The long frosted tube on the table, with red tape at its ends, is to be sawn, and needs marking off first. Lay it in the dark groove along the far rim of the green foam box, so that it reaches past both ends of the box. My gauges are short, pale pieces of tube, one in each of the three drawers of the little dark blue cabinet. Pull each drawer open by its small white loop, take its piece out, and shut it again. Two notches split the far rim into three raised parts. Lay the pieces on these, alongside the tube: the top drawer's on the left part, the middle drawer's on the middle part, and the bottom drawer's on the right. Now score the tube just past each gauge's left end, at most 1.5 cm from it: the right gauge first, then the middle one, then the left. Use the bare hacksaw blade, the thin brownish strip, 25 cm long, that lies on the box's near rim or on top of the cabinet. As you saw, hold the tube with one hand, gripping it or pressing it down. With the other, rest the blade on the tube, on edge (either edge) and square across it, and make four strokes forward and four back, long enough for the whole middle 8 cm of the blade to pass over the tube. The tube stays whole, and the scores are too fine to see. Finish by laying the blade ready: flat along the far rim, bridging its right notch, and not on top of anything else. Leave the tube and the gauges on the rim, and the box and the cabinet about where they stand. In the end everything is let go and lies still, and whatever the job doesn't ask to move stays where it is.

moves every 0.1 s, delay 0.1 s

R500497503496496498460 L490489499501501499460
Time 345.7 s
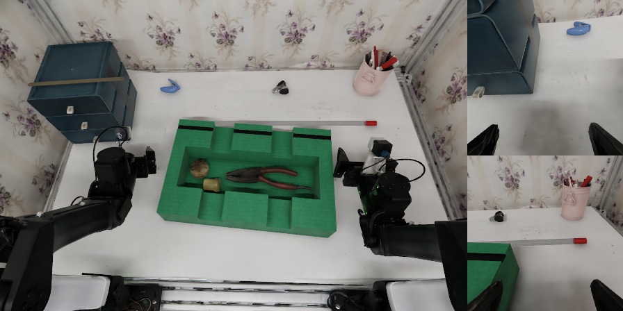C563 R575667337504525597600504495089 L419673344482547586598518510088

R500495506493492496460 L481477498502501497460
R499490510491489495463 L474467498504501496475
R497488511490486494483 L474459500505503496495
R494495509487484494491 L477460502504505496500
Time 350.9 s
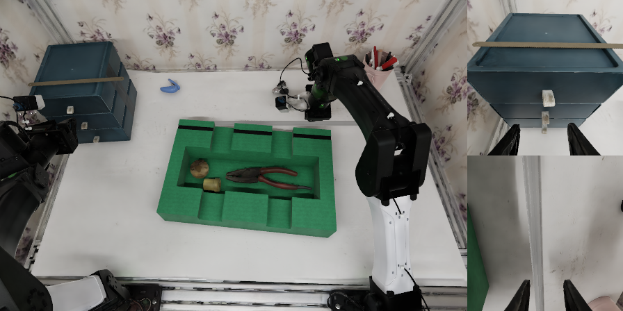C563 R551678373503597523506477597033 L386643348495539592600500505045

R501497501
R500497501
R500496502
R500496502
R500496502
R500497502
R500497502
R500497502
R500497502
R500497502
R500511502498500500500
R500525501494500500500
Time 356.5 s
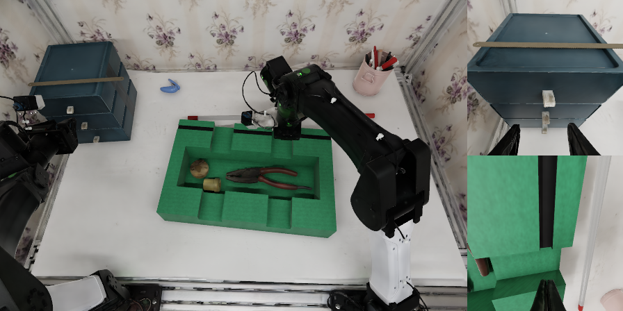C563 R527665351504597522512477597000 L386643349495539592600500505045

R500498503
R500503501
R499503501
R499503500
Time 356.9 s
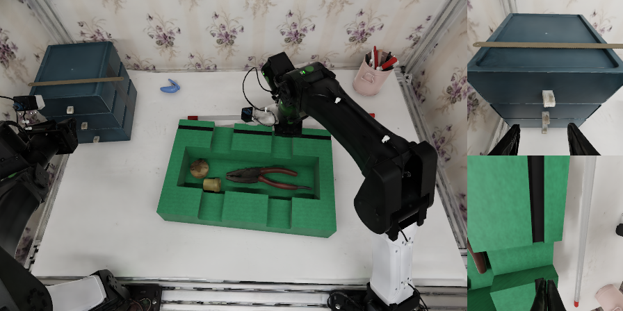C563 R528663352504597525513475596000 L386643349495539592600500505045

R499503500
R500504499
R500504499
R500504499
R500504499
R500504499
R500504500
R500504500
R500504500
R500504500
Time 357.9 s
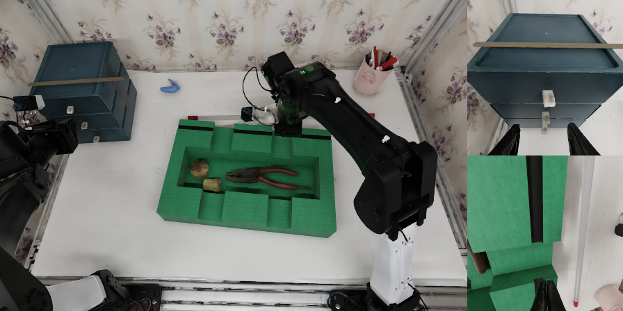C563 R527663352504597525512475596000 L386643349495539592600500505045

R500503500
hold
hold
hold
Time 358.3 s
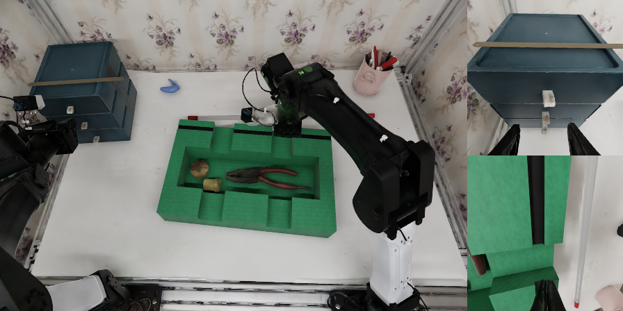C563 R527664352504597524512475596000 L386643349495539592600500505045

hold
R510499511502499500532
R520498523504497500532
R527497532506496500521
R533498539507496500500
R532498540507495500500
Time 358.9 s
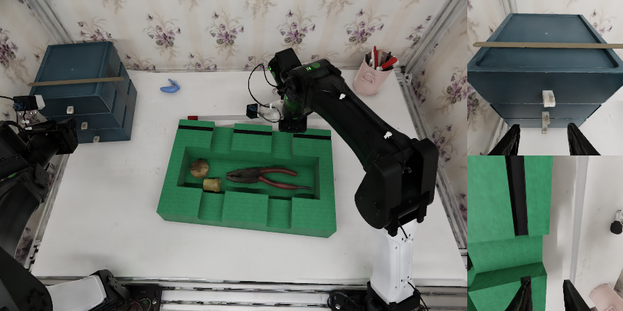C563 R534664359504596528510472595032 L386643349495539592600500505045

R528498538507493500500
R524505537505493500500
R523511536503493501500
R521516534501494501500
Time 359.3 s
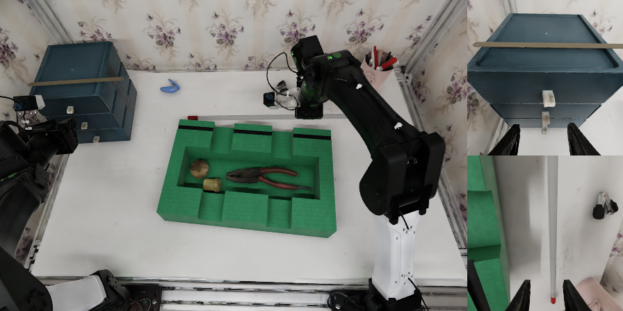C563 R543664368505594532507467594032 L386643349495539592600500505045

R517523527498495501500
R512525520496496502500
R507524512495497502500
R505521507495497502500
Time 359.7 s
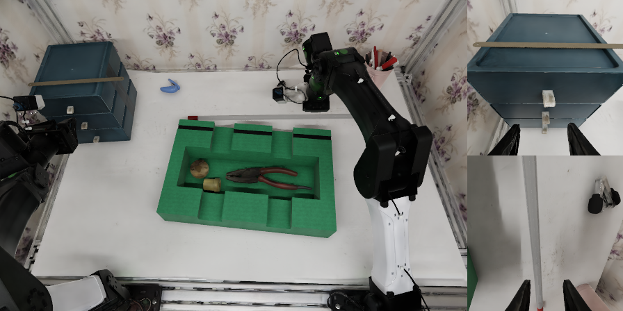C563 R550672379504595532504468595032 L386643349495539592600500505045

R504516503495498502500
R504513501496499502500
R503512499496499502500
R503512497496499502500
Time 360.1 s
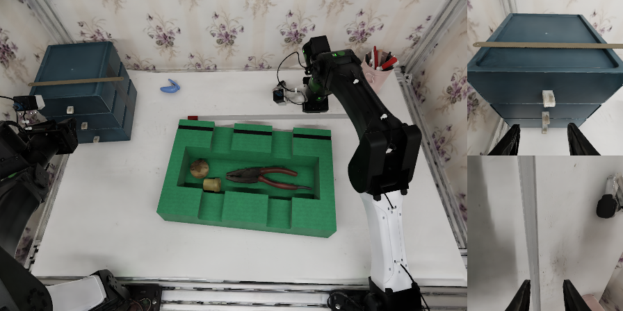C563 R550676380504596529503471596032 L386643349495539592600500505045

R502512498496499502500
R502512498496500502500
R502512499497500502500
R502511498497500501500
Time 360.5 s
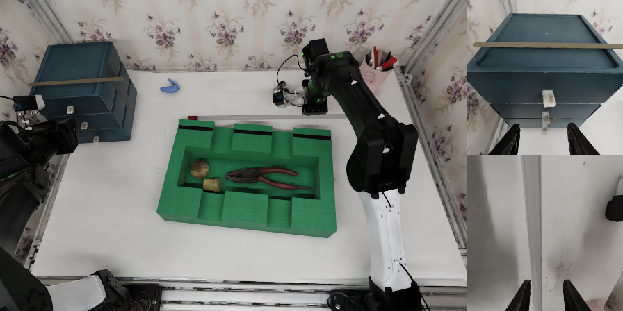C563 R550680380504596526502473596032 L386643349495539592600500505045

R502508498497500502500
R503506498
R503505498
R502503498
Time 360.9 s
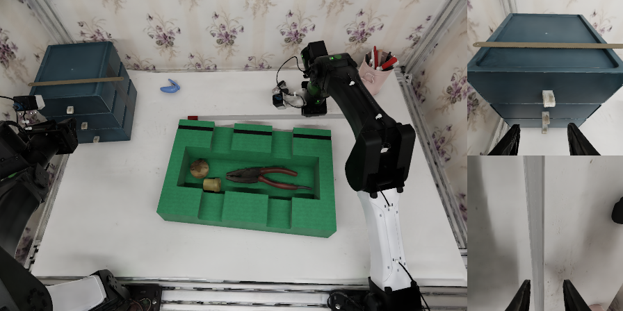C563 R550681380503597526502474597032 L386643349495539592600500505045

R502502498
R502502498
R501502499
R500502499
